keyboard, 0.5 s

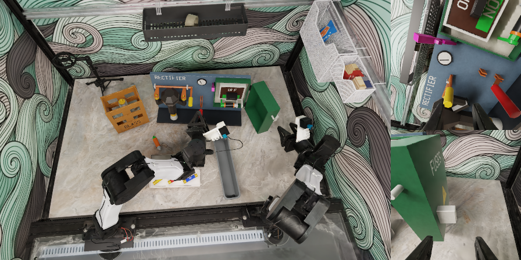R 347 830 435, -33 26 91, 94 7 33, 47. L 10 805 472, 7 -2 100, 34 94 0, 34. Camera 992, -1 89 46, 100 1 0

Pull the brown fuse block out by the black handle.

R> x1 L> d59 r8 w18 j8 x1
